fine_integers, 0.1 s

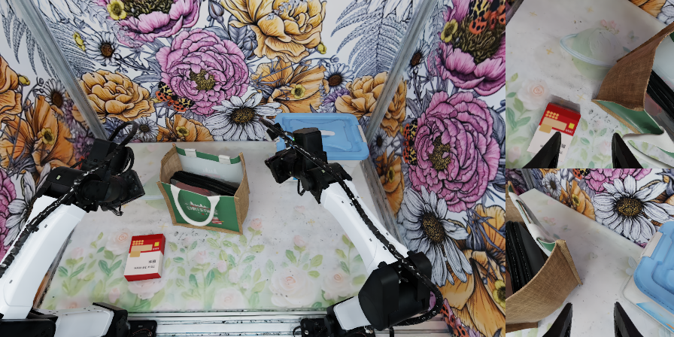R 400 -131 282, 71 46 -54, 58 -81 6, 37. L 294 259 275, 55 7 -83, 40 -90 18, 46. Camera -139 -67 879, 65 -1 -76, -1 -100 0
40024,-13088,28204,-24262,-8225,-13632,3658,29411,25926,27540,28702,6854,8937,4647

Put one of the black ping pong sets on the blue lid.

38871,-5589,29836,-22965,-11272,-10655,3587,34259,23637,30367,29095,4338,11132,4579
